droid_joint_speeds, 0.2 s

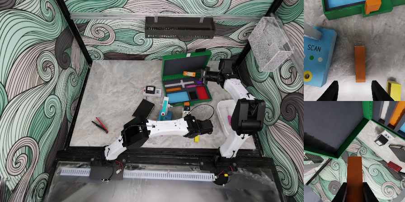R joints -1 106 81 -16 -59 98, 462 -162 218, 39 86 -34, -74 8 -66, 24. L joints -76 126 106 -63 -31 -73, 194 -113 89, 53 2 -85, 0 -100 -3, 49. Camera -159 45 956, 50 3 -86, 3 -100 -1

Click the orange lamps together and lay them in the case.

[0.00, 0.00, 0.00, 0.00, 0.00, 0.00, 0.88, 0.05, 0.04, -0.12, 0.19, 0.02, 0.01, 0.46]
